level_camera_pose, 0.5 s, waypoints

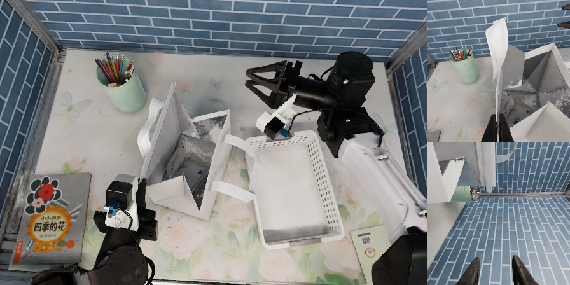R 85 495 325, -93 8 35, -8 -100 4, 35. L -135 520 103, 12 34 93, 99 5 -15, 3. Camera 796, 1 94 34, 100 -1 0
R521624331407508535492400504035 L466630276512534593599505485003

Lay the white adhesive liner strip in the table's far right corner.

R522632329402500519500400500036 L466630276512534593599505485000
